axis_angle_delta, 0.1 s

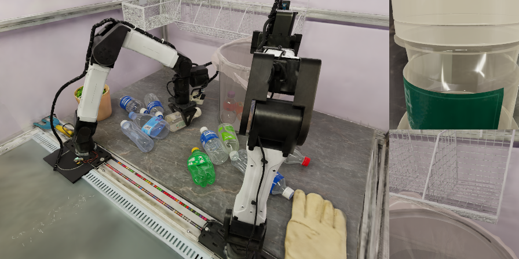R 503 -134 342, 94 32 -11, 32 -95 0, 92. L 328 120 25, -1 1 -100, -22 -98 0, 59. Camera -255 -355 577, 63 45 -63, 58 -82 0

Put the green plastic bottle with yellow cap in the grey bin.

right position: -4.9 -1.0 1.1; rotation: -0.65 0.75 0.13 3.6; gripper: 9.2
left position: 0.1 0.0 3.6; rotation: -0.40 0.75 -0.52 0.4; gripper: 1.9
